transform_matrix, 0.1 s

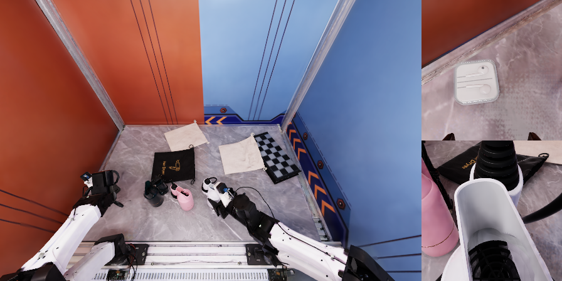R 206 -81 111, 64 65 -41, 71 -71 -1, 65. L 231 436 97, 41 62 -67, 82 -57 -3, 52. Camera -55 -63 793, 65 0 -76, 0 -100 -1
right matrix: 0.296 0.708 0.641 0.206 0.280 -0.706 0.650 -0.081 0.913 -0.013 -0.407 0.111; gripper: 0.065
left matrix: 0.404 0.819 0.408 0.231 0.541 -0.573 0.615 0.436 0.738 -0.028 -0.675 0.097; gripper: 0.052

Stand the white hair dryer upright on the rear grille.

right matrix: 0.304 0.720 0.623 0.198 0.320 -0.694 0.645 -0.085 0.897 0.003 -0.441 0.092; gripper: 0.023
left matrix: 0.299 0.885 0.357 0.221 0.566 -0.465 0.680 0.454 0.768 -0.001 -0.640 0.099; gripper: 0.053
